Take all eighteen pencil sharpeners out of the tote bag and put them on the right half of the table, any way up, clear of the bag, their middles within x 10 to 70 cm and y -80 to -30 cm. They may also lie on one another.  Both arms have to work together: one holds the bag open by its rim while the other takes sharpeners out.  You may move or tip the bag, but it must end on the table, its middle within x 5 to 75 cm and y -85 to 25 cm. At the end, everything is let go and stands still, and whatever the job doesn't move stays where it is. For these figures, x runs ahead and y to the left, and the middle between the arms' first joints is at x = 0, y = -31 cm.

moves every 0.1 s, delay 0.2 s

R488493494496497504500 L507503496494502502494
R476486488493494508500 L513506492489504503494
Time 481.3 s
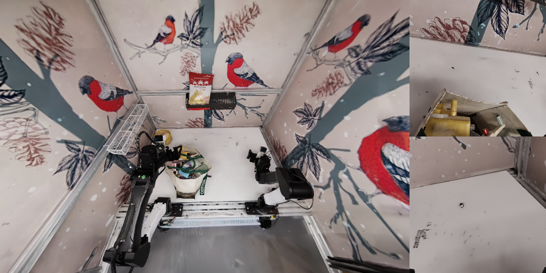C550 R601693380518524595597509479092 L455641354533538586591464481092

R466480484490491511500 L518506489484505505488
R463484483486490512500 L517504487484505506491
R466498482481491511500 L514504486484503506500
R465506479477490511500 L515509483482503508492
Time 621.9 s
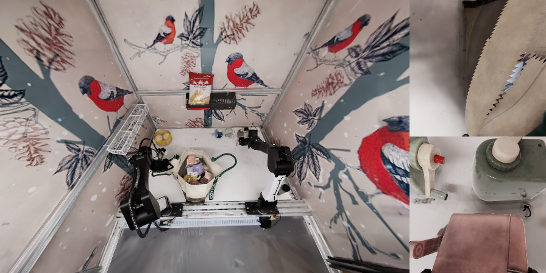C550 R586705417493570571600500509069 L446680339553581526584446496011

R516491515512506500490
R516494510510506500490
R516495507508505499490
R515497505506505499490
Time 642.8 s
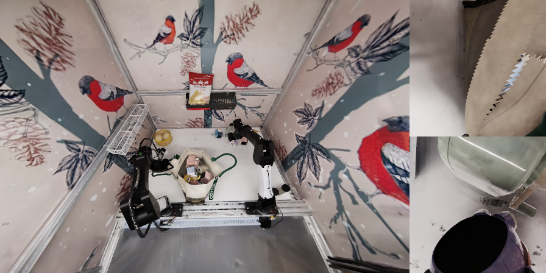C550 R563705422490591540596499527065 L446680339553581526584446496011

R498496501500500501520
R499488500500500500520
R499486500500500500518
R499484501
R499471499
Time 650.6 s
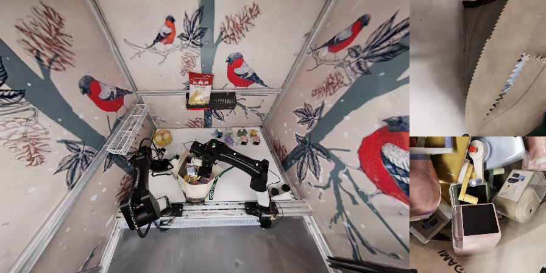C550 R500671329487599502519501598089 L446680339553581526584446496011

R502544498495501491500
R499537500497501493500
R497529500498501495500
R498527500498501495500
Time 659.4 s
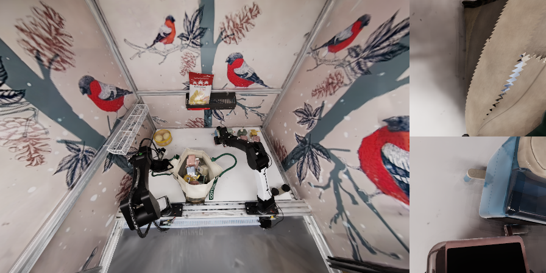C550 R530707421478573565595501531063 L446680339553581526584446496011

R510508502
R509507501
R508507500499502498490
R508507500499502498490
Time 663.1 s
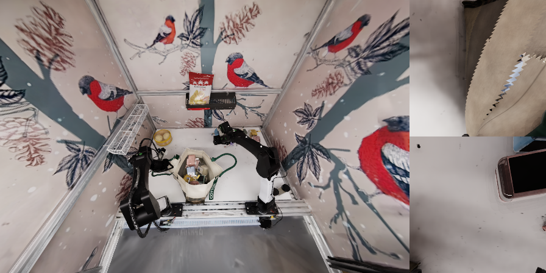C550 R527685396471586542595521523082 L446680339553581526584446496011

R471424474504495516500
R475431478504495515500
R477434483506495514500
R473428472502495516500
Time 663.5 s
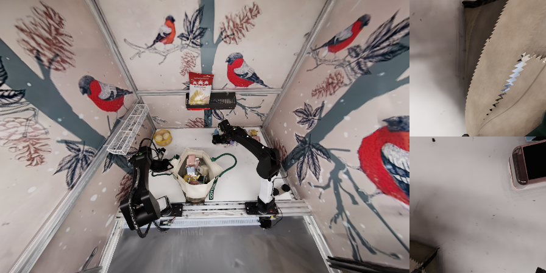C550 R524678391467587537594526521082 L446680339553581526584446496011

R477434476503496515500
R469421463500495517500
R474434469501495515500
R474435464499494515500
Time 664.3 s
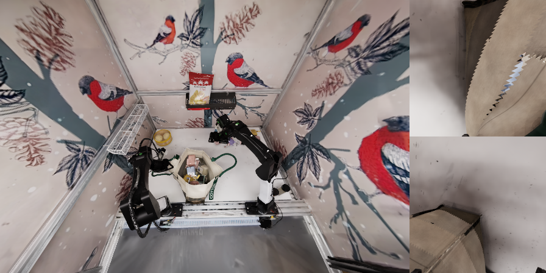C550 R516661378457587525590540518082 L446680339553581526584446496011

R469463447489492512500
R470469447489492511500
R471471446489492511500
R471471446489492511500
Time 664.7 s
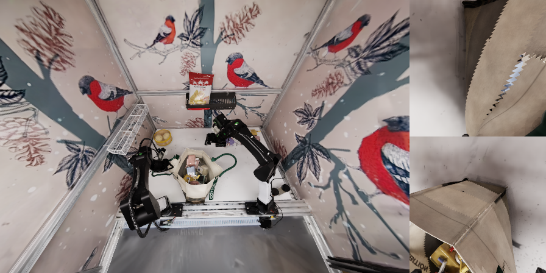C550 R509655365452587512587546516082 L446680339553581526584446496011

R470471447490492511506
R470472448490491511506
R471474448490491511500
R472474449490491510500
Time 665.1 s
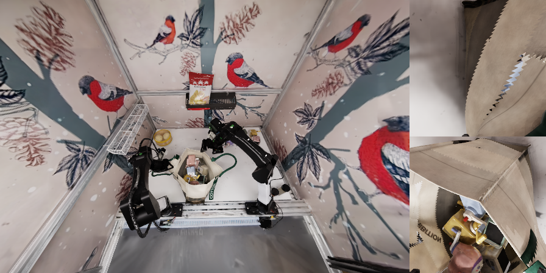C550 R502656351452587496586548513086 L446680339553581526584446496011

R474474452491492510500
R476474457492493509500
R479474463494494510500
R483472470496495510500
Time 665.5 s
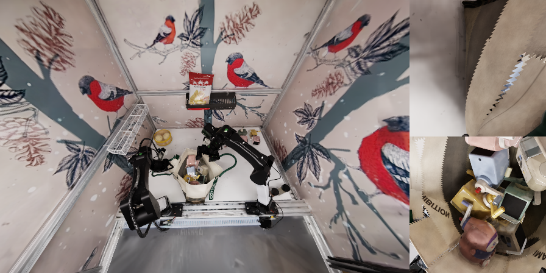C550 R496657338453586481586549512087 L446680339553581526584446496011

R485472474497495510500
R486472476498495510500
R486472478498495510500
R487472478499495510500
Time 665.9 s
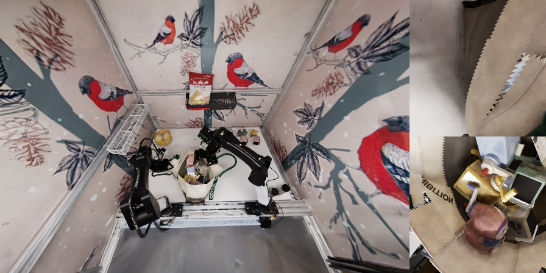C550 R494658332455586474587549510087 L446680339553581526584446496011

R487471479499495511500
R488472479499495511500
R487472480499495511500
R488472482500495511500
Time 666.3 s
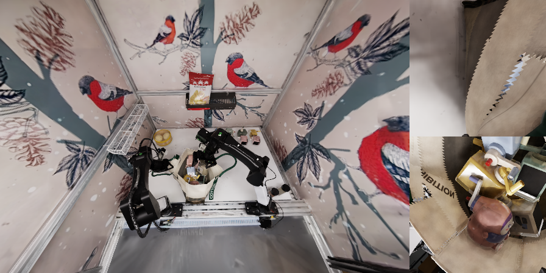C550 R492658329456585471587548510087 L446680339553581526584446496011

R489471485501496511500
R491471486502496511500
R491470488502496512500
R491470488502496512500
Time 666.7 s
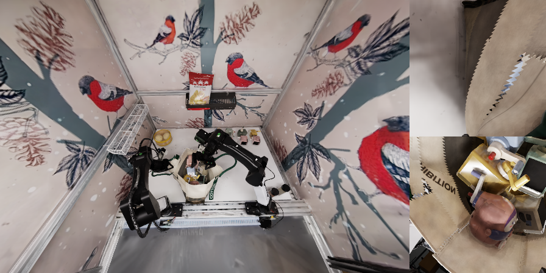C550 R491658327457585469587548509087 L446680339553581526584446496011

R491470488502496512500
R493474489502497510500
R496480492502498508500
R499484497502499506500
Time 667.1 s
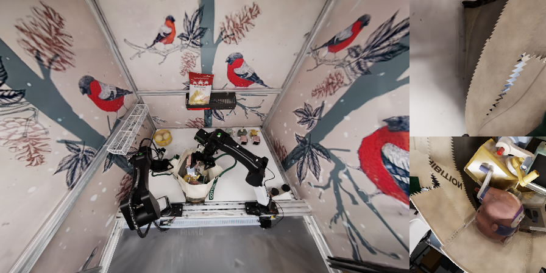C550 R490656325454583468585551511087 L446680339553581526584446496011

R500487500502500505500
R500493501502500503500
R500498502
R500501502
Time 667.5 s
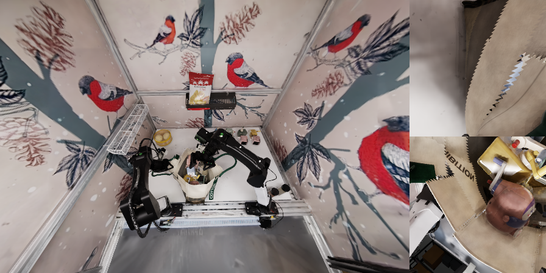C550 R489651323450581468582556513087 L446680339553581526584446496011

R500503502
R501503501
R501503501
R501504501
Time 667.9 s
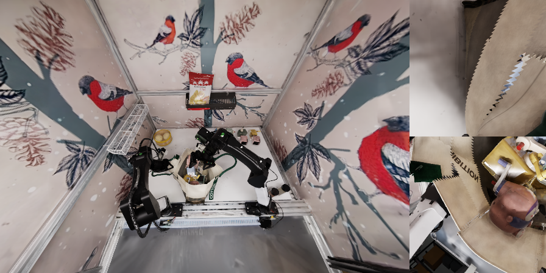C550 R489650323449580468581557513087 L446680339553581526584446496011

R501503501
R501503501
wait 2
R499515497498500494500
R497530493495500489500
R496544490493500484500
R494555487491500480500
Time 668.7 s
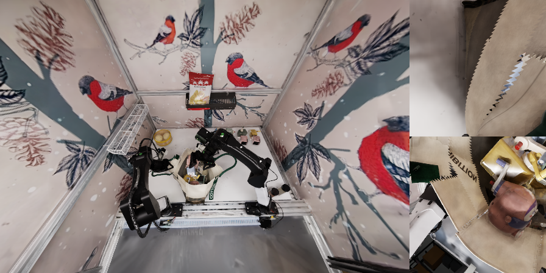C550 R489651323450580468582556513087 L446680339553581526584446496011

R494559487491501479500
R495558485492501480500
R495555483493502483500
R493550483495502486500
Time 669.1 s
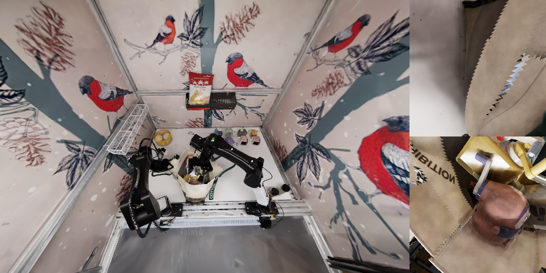C550 R487664319463585462589544511087 L446680339553581526584446496011

R492538489497502490500
R491534491498502492500
R492532492498502493500
R494533491498502493500
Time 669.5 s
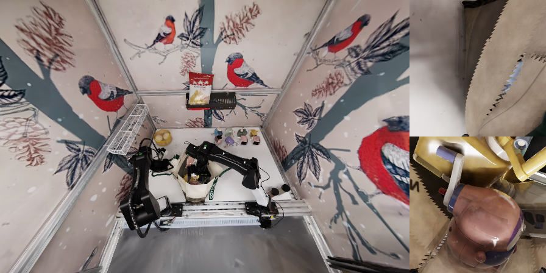C550 R486676314472587458593534509087 L446680339553581526584446496011

R494531491498501493500
R494528492498501494500
R495525494498501494500
R497524494498501494500
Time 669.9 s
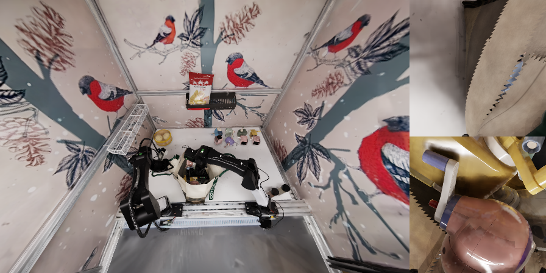C550 R484681312474587458594532509088 L446680339553581526584446496011

R498523494498501494500
R499522494498501493500
R499522494498501493500
R499522494498501493500
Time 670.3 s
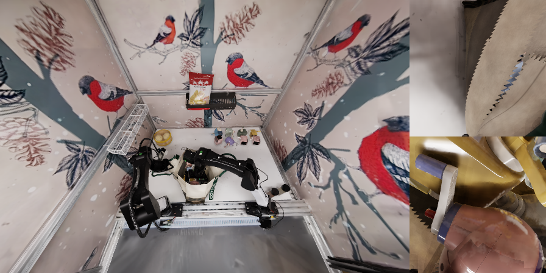C550 R483684311475587458595531508088 L446680339553581526584446496011

R499520495498501494500
R500518496499501494500
R500517496499501495500
R500516496499501495500
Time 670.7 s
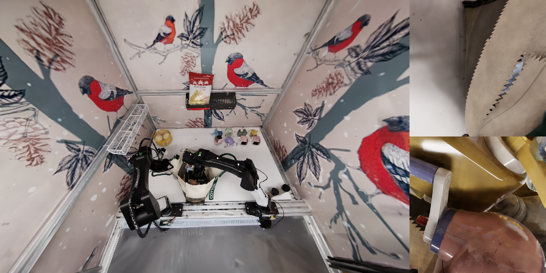C550 R483686310476587457595530508088 L446680339553581526584446496011

R500515496498500495460
R500513497498500495460
R500511497498500496460
R500510497499500496460
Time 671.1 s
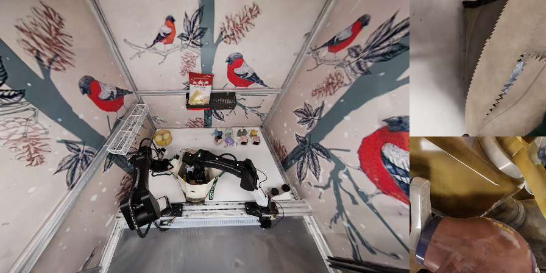C550 R483687310477588458595529507074 L446680339553581526584446496011

R500510497499500497460
R500510497499500497490
R500510497499500497490
R500510498
R500510498
R500510498
R500510498
R500510498
R500510497
R502495501499500499490
R503481505500500500490
R504463514501500505490
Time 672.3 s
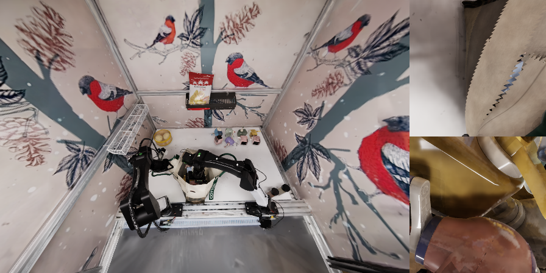C550 R483688310477588457596528507075 L446680339553581526584446496011

R506445524503500510490
R510431533506499518490
R512425540508498523490
R518426534511497524490
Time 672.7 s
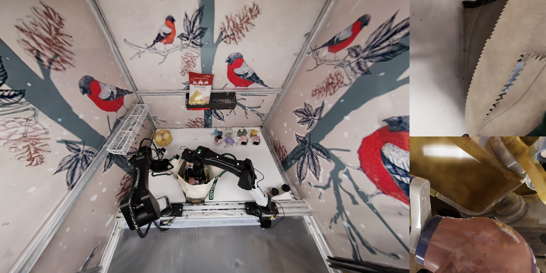C550 R482680314474588460595531508075 L446680339553581526584446496011

R521418525513495527490
R517429510511494522490
R521426506513494523490
R526427507516494524490
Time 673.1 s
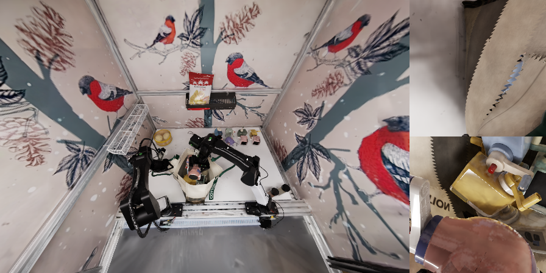C550 R486666327459586468588546510075 L446680339553581526584446496011

R535435513516496522490
R540441519517499520490
R538451520516500517490
R536464519515500514490
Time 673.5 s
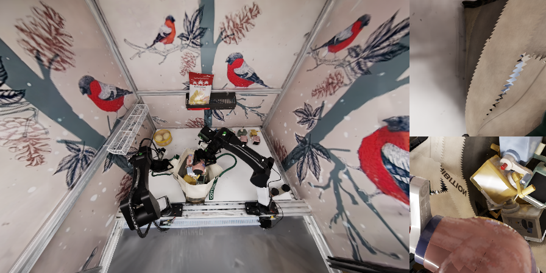C550 R494651330448582477580556518075 L446680339553581526584446496011

R536471519515501511490
R538474520515502510490
R539473521515503509490
R541473522516504508490
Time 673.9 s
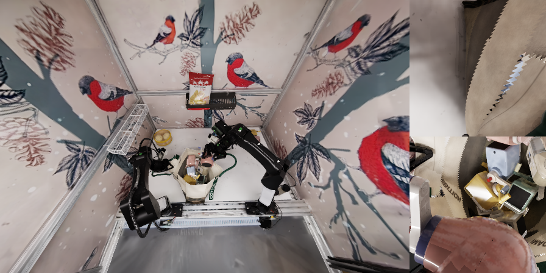C550 R504646336443581485578559520075 L446680339553581526584446496011

R541475521516505507490
R541477521516506506490
R541478521517506505490
R541478522517506504490
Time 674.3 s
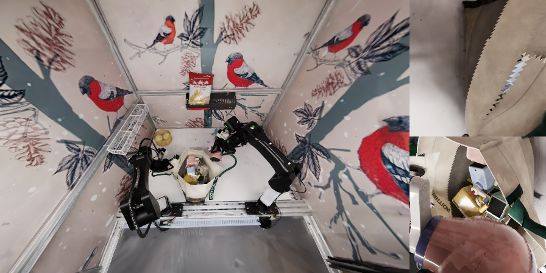C550 R519644345440580497578559519075 L446680339553581526584446496011

R541479522517507503490
R542479521517507503490
R541480520517507502490
R541482520518507501490
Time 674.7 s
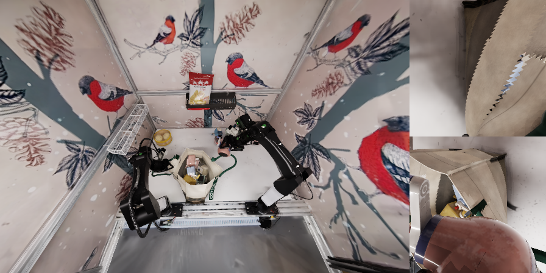C550 R532643352441580509581557516075 L446680339553581526584446496011

R541485521518507500490
R541488521518507500490
R540491522519506499490
R538494522520506498490
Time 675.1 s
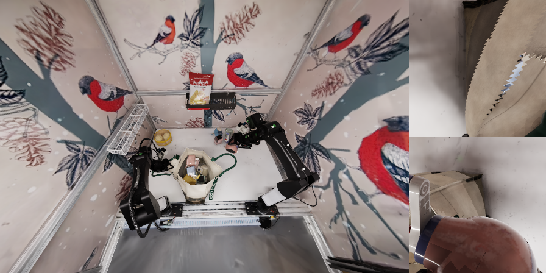C550 R545644359445581521583554511075 L446680339553581526584446496011

R537495522520505498490
R536497522521505497490
R535499524522505497490
R534501523523504496490
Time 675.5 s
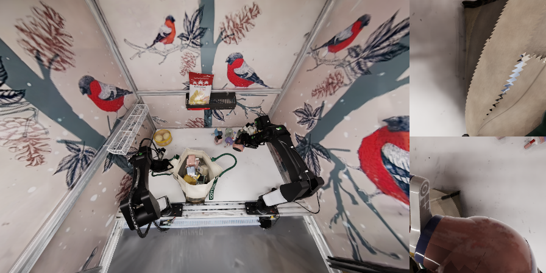C550 R557650365450581531586550507075 L446680339553581526584446496011

R533500525523504495490
R534499526523503494490
R534498528524503494490
R535499527523503493490
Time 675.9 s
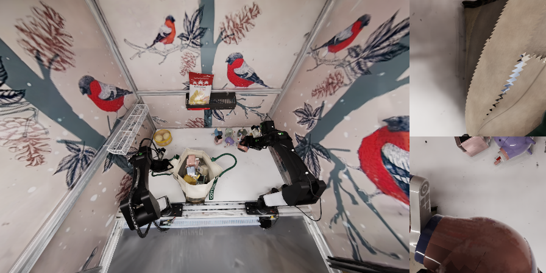C550 R568659369456581540589546505075 L446680339553581526584446496011

R535498527523503492490
R534496528523503491490
R535496529523503491490
R536496529523502490490
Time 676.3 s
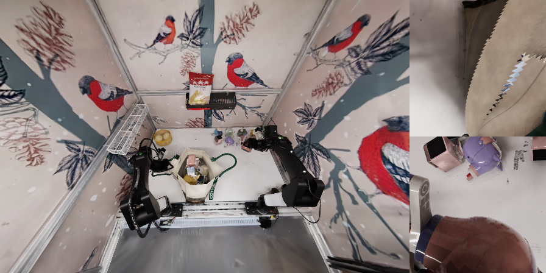C550 R578669375463579549592540504075 L446680339553581526584446496011

R537497529522502490490
R537498530521502489490
R538501531520502488490
R538503531519502488490
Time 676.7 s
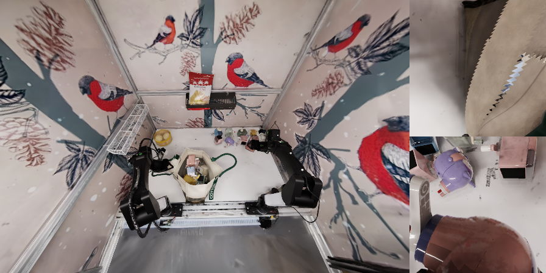C550 R588676380471576558594533503075 L446680339553581526584446496011

R539503531519502487490
R539502532519502487490
R540500532519501486490
R540500532518501486490
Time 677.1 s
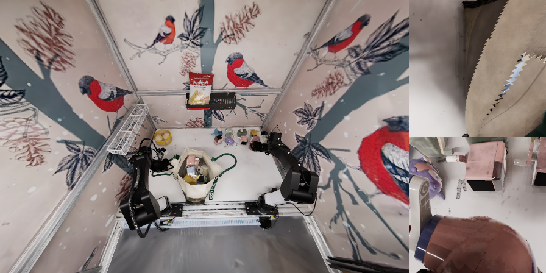C550 R598685385479574563597525502074 L446680339553581526584446496011

R541499531518501485490
R541499531518501485490
R538503528517501486490
R536505527516501486490
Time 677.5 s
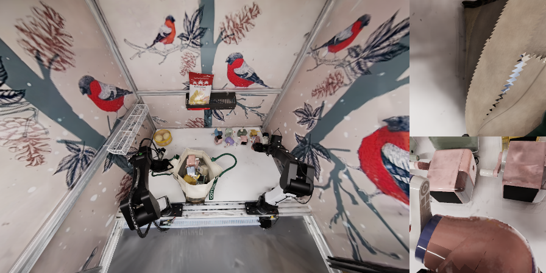C550 R608694391487572568599516502074 L446680339553581526584446496011

R531504525515500487490
R526495522515500489490
R520491519514500491490
R516489516514500492490
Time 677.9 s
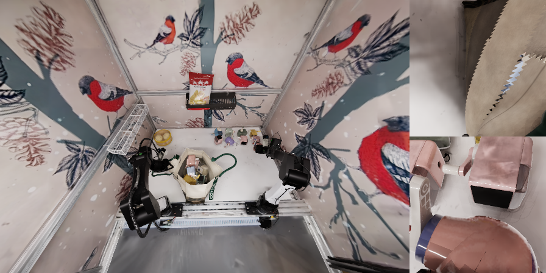C550 R616705396493570571600509501074 L446680339553581526584446496011

R514491514512500493490
R513492512511500494490
R513490511510500495490
R511492509509500495490
